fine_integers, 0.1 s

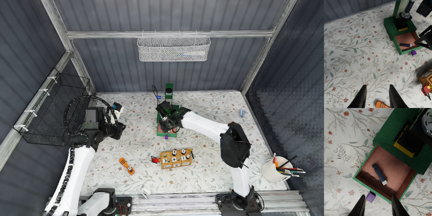R 378 24 115, 44 17 -88, 46 -89 6, 39. L 295 248 244, 64 -29 -71, -41 -91 0, 31. Camera -122 54 880, 63 -1 -77, -2 -100 -1
37769,2386,11470,-29052,-7303,-7384,3864,29514,24832,24434,26969,-5819,11199,3140

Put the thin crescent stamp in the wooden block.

38279,2808,9721,-27780,-11104,-5289,3484,29523,24802,24451,26947,-5843,11211,3166
